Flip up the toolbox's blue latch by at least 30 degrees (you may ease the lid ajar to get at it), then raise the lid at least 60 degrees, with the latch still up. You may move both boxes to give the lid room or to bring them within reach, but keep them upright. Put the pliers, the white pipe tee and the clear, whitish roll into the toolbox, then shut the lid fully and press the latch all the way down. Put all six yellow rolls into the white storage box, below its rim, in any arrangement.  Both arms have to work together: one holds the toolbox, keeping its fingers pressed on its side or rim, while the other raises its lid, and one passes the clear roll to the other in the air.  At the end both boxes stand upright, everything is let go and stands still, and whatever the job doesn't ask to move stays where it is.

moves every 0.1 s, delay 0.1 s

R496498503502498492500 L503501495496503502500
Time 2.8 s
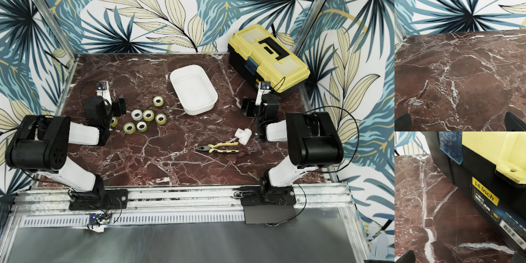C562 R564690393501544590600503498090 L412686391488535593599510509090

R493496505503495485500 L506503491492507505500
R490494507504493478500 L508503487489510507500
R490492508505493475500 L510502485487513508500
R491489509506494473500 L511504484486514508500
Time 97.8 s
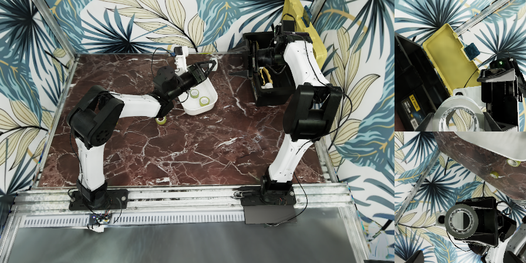C562 R529642395408536516507555416073 L516646398580486559523417449045

hold
hold
R489503502
R480505503
R474506503
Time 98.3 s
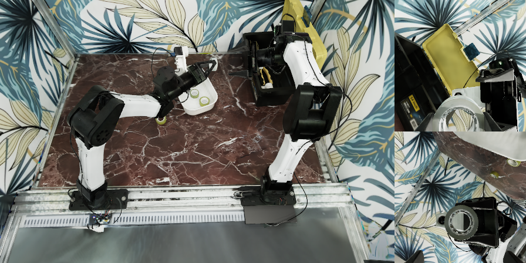C562 R528643395408536516507553416073 L516646398580486559523417449045

R475501503
R482494504504502500500
R486491504505502500500
R489490503505502501500
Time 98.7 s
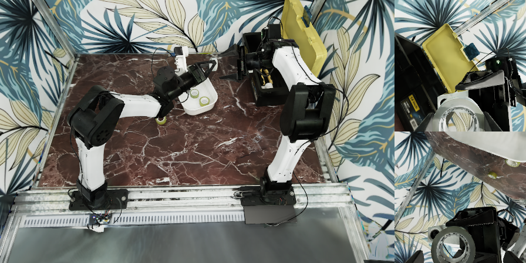C562 R520648396408537514507550414073 L516646398580486559523417449045

R489491502505501501500
R490492501504501500500
R490491501504500500500
R490491501504500500500
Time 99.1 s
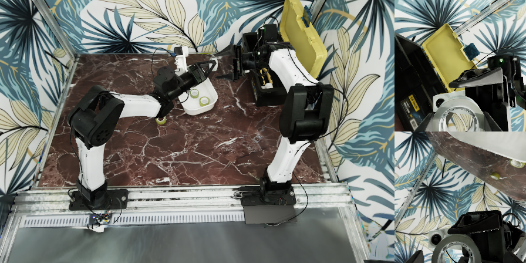C562 R517648397408537515506551414073 L516646398580486559523417449045

R492492500504500500500
R495493499504500500500
R497493499504500500500
R498493498503500500460
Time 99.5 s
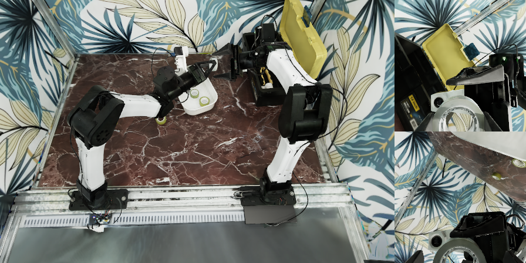C562 R516648397408537515506551414073 L516646398580486559523417449045

R498492498503500500460
R498492497503500500478
R497493496503500500489
R497493496502500501489
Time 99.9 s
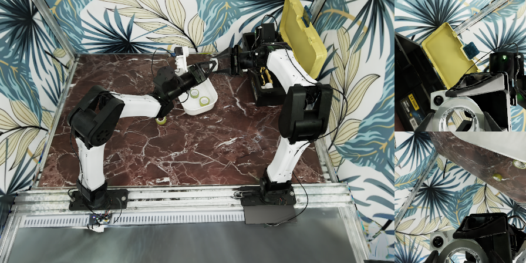C562 R516648398408537516506552415045 L516646397580486558522417449045

R497494497502499501489
R496495498 L499502502
R496496498 L499503503
R497496499 L499503503
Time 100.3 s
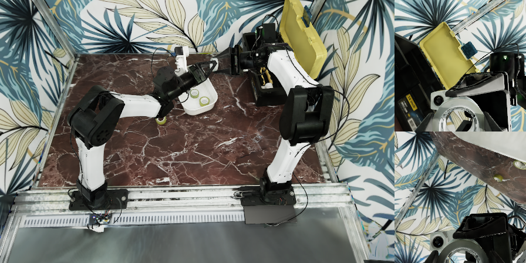C562 R516647397409537518505553415045 L516645397581485557521417448045

R497496499 L499503503
R497496498 L499503502
R497496498 L499503502
R497496498 L499503502
R497497498 L499503502
R497497498 L499503502499499501523
R497497498 L499503502498499501523
R499497499 L500503501499500501516
R507501504 L501499498
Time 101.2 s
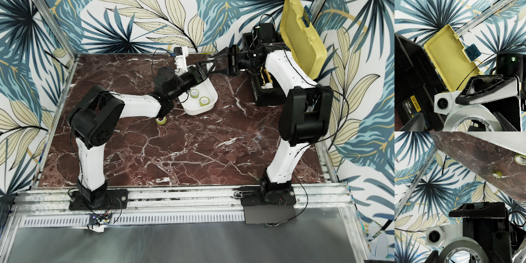C562 R513646396408536515508554416045 L515646398579486560524417450067

R509501504 L502499498
R507501504 L502499498
R507501503 L502499497
R505502503 L501500498
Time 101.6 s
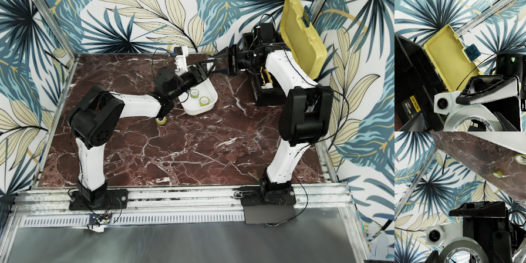C562 R514646396408535515507554416045 L516646398579486560524417449067

R516497499501501497490 L490502491500501501500
R528492496503501494490 L478505483500500502500
R531490496504500494490 L474506480
R531492498509499489490 L468508483500497506500
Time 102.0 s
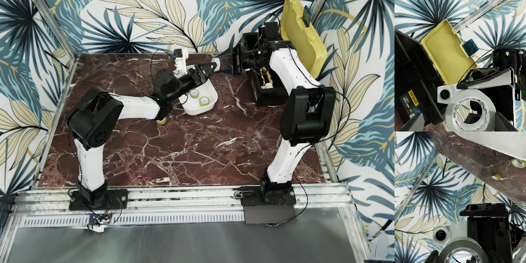C562 R519645396409538517507555417045 L514647394581487557523417449067

R525502498511498484490 L467505486501495509500
R522515500511497479490 L468500485503494512500
R524523504511496476490 L470497486504494514500
R529527509511496474490 L471504489504494517500
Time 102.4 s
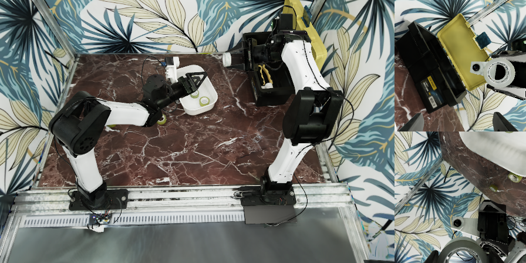C562 R528640397414545523514565426045 L506652389580498560533418453067

R534532513511495473490 L470515492502493520500
R536536515509494472490 L470523493500493521500
R536535515509493472490 L471526494500494522500
R537532515509492472490 L471526494500495522500
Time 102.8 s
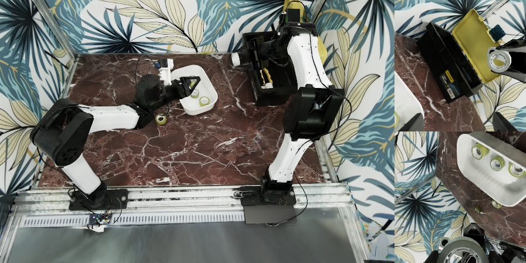C562 R537644401424559528532571438045 L499656386576511564549425455067

R538530514509491472490 L471525494501495522500
R540528515508490472490 L471525493501496522500
R541527516508490471490 L471524493500496522500
R541526516507489472490 L471524493500497522500
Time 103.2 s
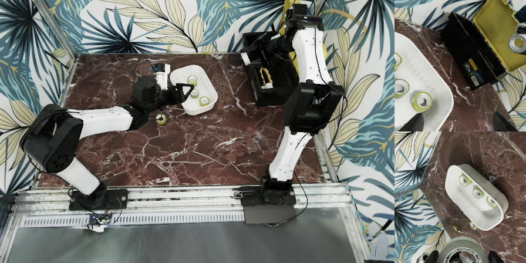C562 R548647407437571533553569451045 L492664384570528565564436458067

R541525515506489472490 L470524493500498522500
R541525516506488472490 L470525491499499522500
R540526516505488472490 L469525491499499522500
R538528517505487472490 L469524490498500522500
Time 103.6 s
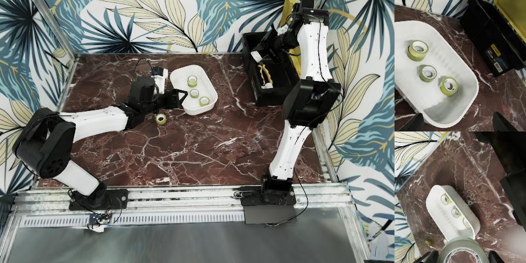C562 R559649413452579537573560466045 L485671383563543565576449460067

R537530518505487472490 L469524490498500522500
R535536519505487473490 L469524490498501522500
R534541522506487473490 L469522490498502522500
R529548525506487474490 L471520491498502520500
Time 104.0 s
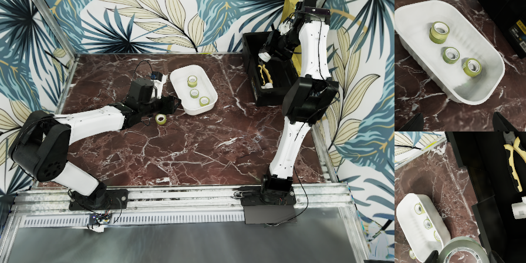C562 R568654418466585540588544481045 L478679380553558562585464461067

R525556525506488476490 L473516493498502519500
R521553523505490479490 L477511495499502516500
R517552522506492481490 L480508497500503514500
R515547523508493483490 L483506499500503513500
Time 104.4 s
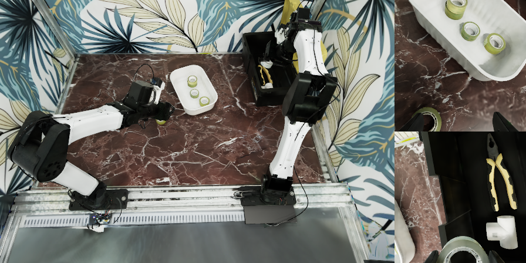C562 R574668423477588541596528494045 L471686377543570556589477460067

R513550522508493484490 L484506500500503512500
R509535519508495487490 L488504501501502510500
R507534519508495487490 L488507501500502510500
R504538518507495488490 L488510501499503511500
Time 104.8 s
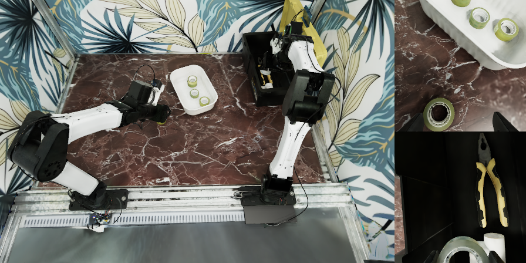C562 R577681426484588545598517502045 L467689376538575554589485458067

R503546515506495488490 L488511502498503511500
R502541512504496490490 L490509503499502510500
R502540511504497491490 L491507502499503509500
R502538511503498492490 L493506502499503508500
